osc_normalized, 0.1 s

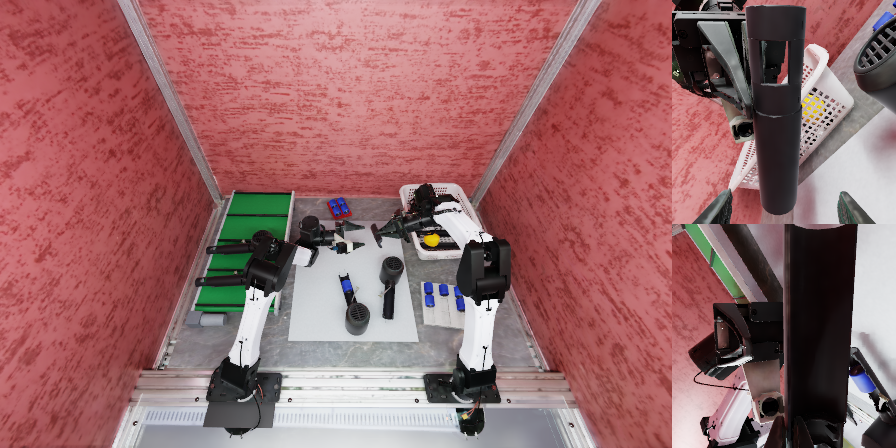R 429 -96 167, -2 87 -49, -48 -43 -76, 2. L 447 -35 124, 6 -100 2, -55 -6 -83, 56. Camera -119 57 893, 63 0 -78, 0 -100 1

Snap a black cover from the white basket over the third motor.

[0.004, -0.004, 0.006, -0.009, -0.008, 0.002, 1.00, -0.001, -0.018, -0.010, 0.003, 0.013, -0.012, -0.24]
